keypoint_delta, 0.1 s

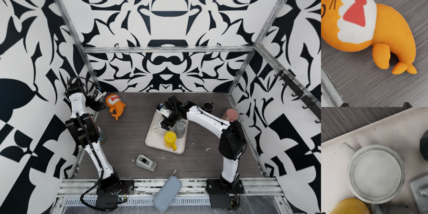R 47 744 473, -34 91 24, 56 -1 83, 93. L -408 735 598, 26 86 44, 82 4 -57, 54. Camera 885, 1 78 63, 100 -1 0

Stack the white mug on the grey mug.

R500500500498500496503500504 L503502498506497494516504492
